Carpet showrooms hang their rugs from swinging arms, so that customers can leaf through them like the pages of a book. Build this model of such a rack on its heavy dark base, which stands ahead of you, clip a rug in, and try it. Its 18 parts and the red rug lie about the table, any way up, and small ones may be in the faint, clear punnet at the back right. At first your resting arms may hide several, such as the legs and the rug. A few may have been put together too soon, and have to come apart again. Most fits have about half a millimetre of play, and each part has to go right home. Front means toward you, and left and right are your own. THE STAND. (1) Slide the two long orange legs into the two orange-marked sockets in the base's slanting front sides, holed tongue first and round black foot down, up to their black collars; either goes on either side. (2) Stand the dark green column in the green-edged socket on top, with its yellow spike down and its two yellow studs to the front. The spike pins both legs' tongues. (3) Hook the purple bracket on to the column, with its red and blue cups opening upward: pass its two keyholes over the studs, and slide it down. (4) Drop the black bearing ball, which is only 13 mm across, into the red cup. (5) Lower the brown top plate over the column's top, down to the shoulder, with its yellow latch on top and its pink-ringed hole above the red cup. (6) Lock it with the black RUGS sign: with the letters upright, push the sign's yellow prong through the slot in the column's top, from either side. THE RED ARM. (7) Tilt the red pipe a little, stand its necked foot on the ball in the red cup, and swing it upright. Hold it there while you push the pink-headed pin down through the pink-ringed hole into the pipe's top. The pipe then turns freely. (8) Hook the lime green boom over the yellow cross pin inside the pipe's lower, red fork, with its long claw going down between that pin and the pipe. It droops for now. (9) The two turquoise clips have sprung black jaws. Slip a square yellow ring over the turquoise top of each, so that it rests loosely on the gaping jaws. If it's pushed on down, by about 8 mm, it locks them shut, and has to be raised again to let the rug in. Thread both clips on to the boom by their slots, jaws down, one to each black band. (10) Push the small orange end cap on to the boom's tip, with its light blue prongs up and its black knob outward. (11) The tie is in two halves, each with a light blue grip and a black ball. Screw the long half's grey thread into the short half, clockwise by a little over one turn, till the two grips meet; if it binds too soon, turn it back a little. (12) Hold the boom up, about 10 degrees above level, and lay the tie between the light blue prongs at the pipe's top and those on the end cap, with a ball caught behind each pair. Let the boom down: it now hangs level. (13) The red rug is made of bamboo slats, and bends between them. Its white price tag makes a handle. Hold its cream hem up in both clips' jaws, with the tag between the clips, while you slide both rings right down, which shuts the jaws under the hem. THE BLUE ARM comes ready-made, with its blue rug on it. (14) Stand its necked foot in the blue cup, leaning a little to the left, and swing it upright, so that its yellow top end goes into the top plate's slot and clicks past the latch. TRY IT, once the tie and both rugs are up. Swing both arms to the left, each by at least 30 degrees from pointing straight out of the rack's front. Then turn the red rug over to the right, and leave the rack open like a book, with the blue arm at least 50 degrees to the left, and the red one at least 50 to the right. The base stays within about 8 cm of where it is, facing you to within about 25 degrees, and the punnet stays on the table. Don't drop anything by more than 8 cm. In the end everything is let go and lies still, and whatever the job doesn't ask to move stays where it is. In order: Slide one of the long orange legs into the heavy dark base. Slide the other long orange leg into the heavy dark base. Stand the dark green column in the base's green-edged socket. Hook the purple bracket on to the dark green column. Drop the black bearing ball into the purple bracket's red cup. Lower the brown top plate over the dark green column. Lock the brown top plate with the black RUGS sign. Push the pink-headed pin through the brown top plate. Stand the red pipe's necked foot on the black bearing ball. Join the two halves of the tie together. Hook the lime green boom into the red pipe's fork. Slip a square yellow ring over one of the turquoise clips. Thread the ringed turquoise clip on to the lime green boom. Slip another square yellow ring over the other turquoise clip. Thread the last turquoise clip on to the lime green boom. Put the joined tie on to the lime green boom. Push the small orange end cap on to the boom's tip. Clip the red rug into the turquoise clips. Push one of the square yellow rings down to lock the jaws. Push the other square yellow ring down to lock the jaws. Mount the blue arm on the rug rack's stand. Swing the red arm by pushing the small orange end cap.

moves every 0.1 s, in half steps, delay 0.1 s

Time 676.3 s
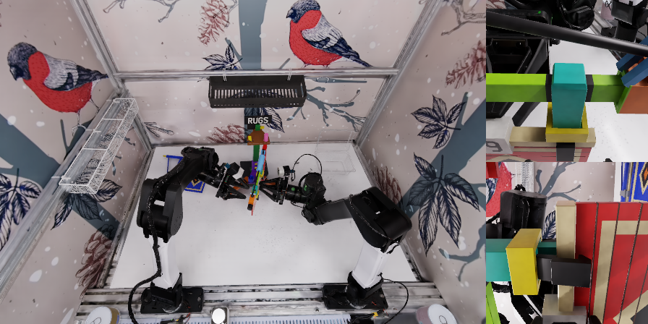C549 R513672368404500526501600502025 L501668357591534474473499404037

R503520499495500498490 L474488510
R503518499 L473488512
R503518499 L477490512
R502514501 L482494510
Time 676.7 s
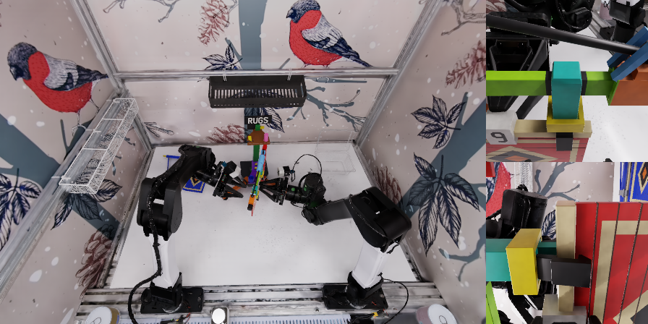C549 R513673368403501526501600501025 L498667358591534474473499404037

R500510500 L488496508
L490496508
L489496510
L489496510
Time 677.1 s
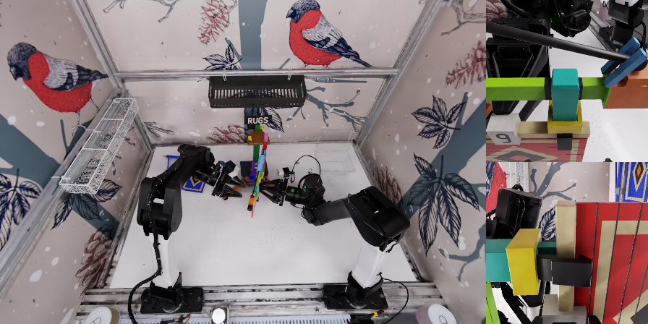C549 R513675368403502526502600500025 L497666358590534474473499404037

L490498508
L494498504
hold
hold
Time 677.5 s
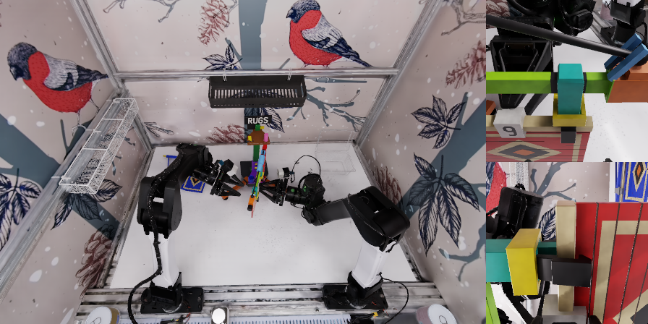C549 R513675368403502526502600500025 L496666359591533475474499404037

hold
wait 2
L518504495
L534508489
L534506489
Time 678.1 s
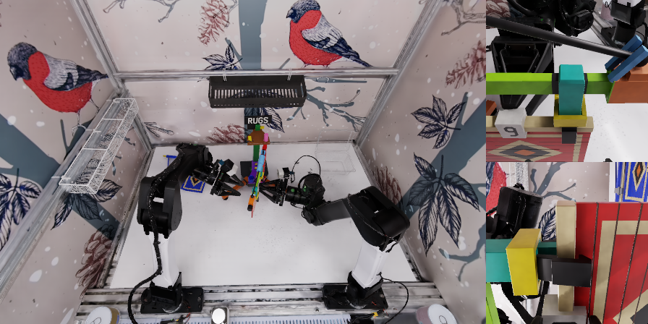C549 R513675368403502526502600500026 L496667359591534475474498403037

L540500485
L538486489508498497500
L536484488509496495500
L526482492509496495500
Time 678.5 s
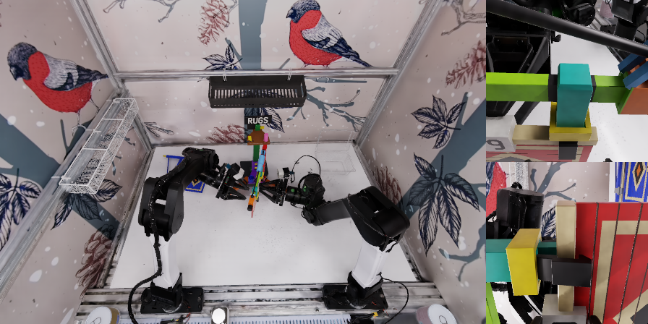C549 R513675368403502526502600500026 L501670357590534474474495404037

L524482495507498494500
L523484497507498494500
L526486492504498495500
L523484488504500495500
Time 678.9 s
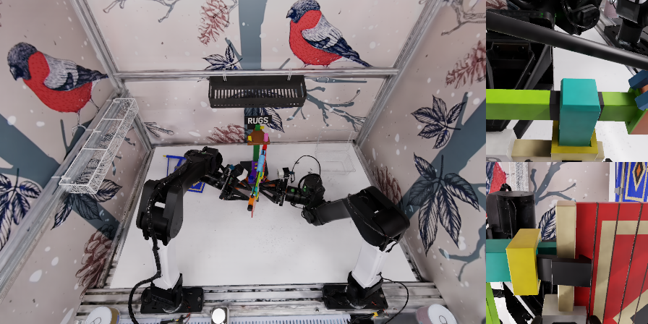C549 R513675368403502526502600500026 L504671357590535475475496403037

L522480490507500494500
L521482492507500494500
L519482491507500494500
L515482491507500494500
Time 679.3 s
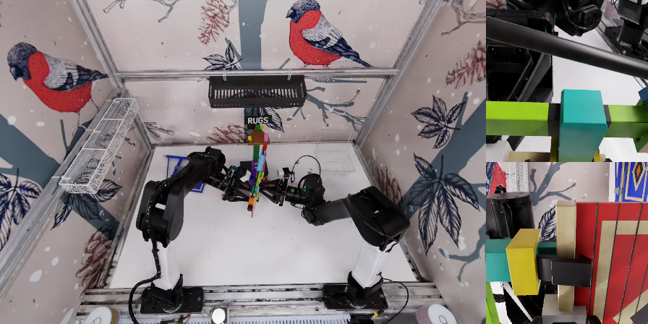C549 R513675368403502526502600500026 L506672356590535475476495403037

L514480489507502494500
L512480488507502494500
L512480488507502494500
L512480488507502494500
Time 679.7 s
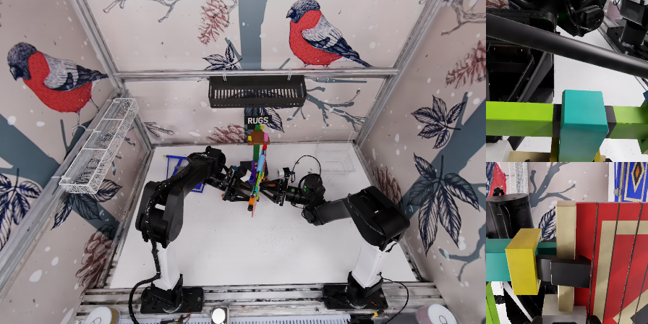C549 R513675368403502526502600500026 L507672357591535476476495403037

L511480490507504494500
L507486494504502495500
L499492502
L496496505
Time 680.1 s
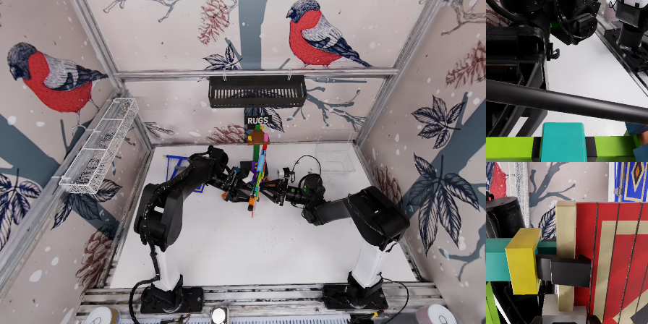C549 R513675368403502526502600500026 L509670355591534476474499403037

L497498503
hold
hold
hold
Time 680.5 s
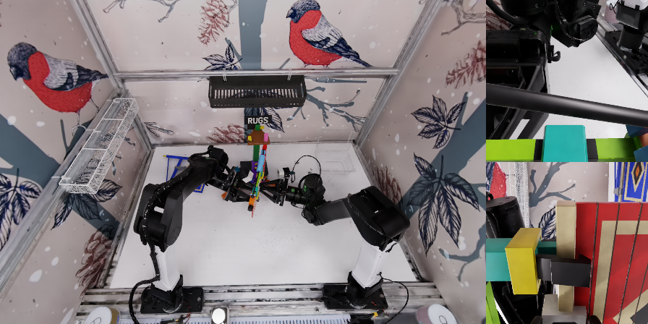C549 R513675368403502526502600500026 L509669355591533476474499403037

hold
L497498501
L498496504
L498496504500500500462
L498498504500500500462
L498498504500500500475
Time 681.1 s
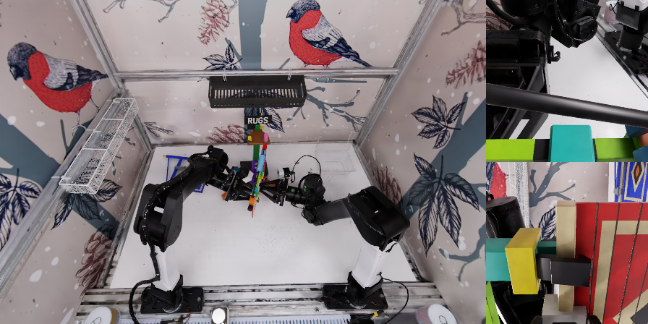C549 R513675368403502526502600500026 L509669355591533476474499403025

L498498504500500500475
L498498504500500500475
L500498504
L500498504
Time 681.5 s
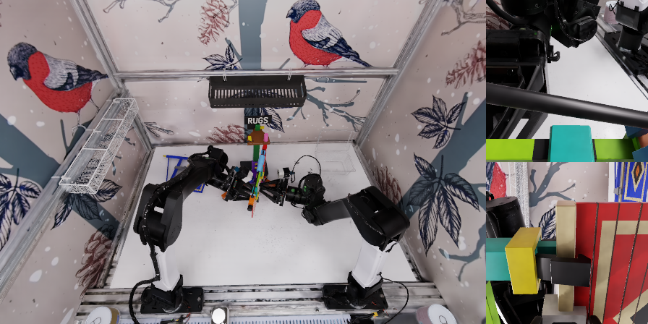C549 R513675368403502526502600500026 L509669355591533476475498403026

hold
hold
hold
L501504503
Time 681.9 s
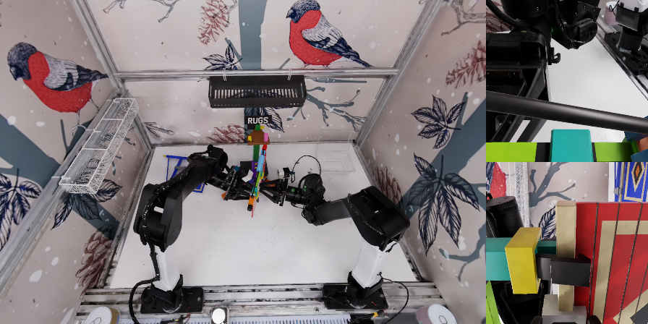C549 R513675368403502526502600500026 L509668355591533476474499403026

L501504503
L501504503
L501504503
L501504503
L502504501
L502504501
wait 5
L498508499499500502490
L498516499
L496524498497498507490
